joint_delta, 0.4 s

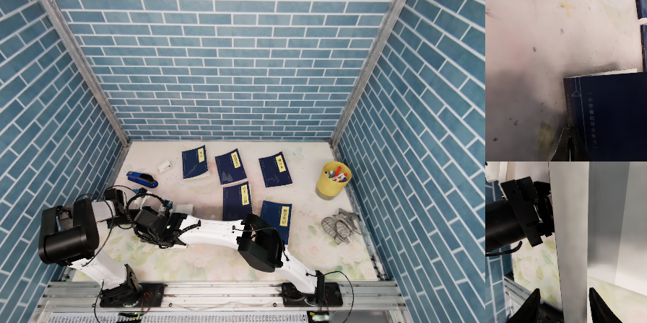R joints 75 130 110 -33 8 76, 176 253 100, 28 54 -80, 1 -83 -55, 50. L joints 21 96 39 -22 44 15, 288 285 17, 35 -61 -70, -11 -78 62, 0. Camera -134 -58 887, 64 -1 -77, -1 -100 1

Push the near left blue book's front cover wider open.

R497485492632548528501 L597514612306503632500
